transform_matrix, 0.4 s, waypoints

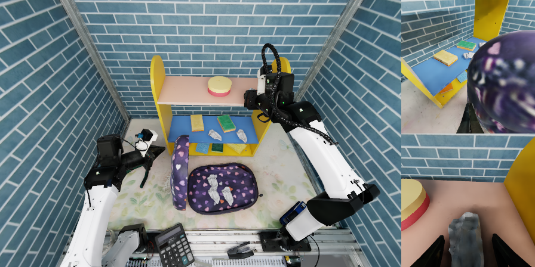R 458 -165 424, 92 4 -39, 4 -100 1, 66. L 286 206 288, 60 -72 -35, -77 -64 1, 0. Camera -57 61 798, 64 -1 -77, -1 -100 1
right matrix: 0.390 0.045 0.920 0.458 0.029 -0.999 0.036 -0.165 0.920 0.013 -0.391 0.424; gripper: 0.066
left matrix: 0.235 -0.767 0.597 0.286 -0.261 -0.642 -0.721 0.206 0.936 0.013 -0.351 0.288; gripper: 0.000

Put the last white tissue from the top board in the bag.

right matrix: 0.397 0.057 0.916 0.463 0.031 -0.998 0.049 -0.163 0.917 0.009 -0.398 0.420; gripper: 0.053
left matrix: 0.236 -0.767 0.597 0.286 -0.261 -0.642 -0.721 0.206 0.936 0.014 -0.351 0.288
